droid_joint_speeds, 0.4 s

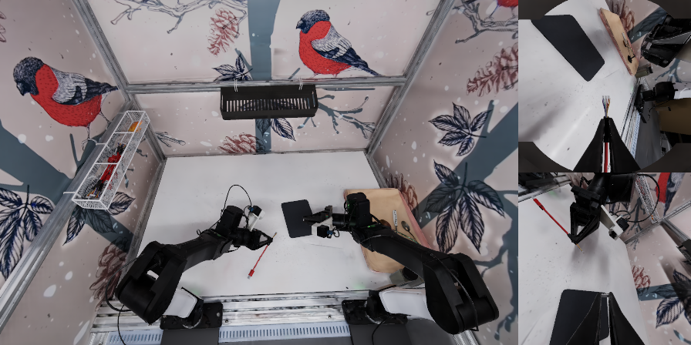R joints 13 76 31 10 -53 -78, 274 -100 158, 28 90 -33, 70 4 71, 12. L joints -29 84 31 9 46 -21, 224 41 100, 9 -86 -49, -53 -46 71, 7. Camera -101 73 891, 64 0 -77, -2 -100 -1

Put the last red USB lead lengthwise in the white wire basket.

[-0.01, 0.33, -0.03, 0.76, -0.29, -0.26, 1.00, -0.10, -0.04, -0.34, 0.94, -0.20, -1.05, 1.00]
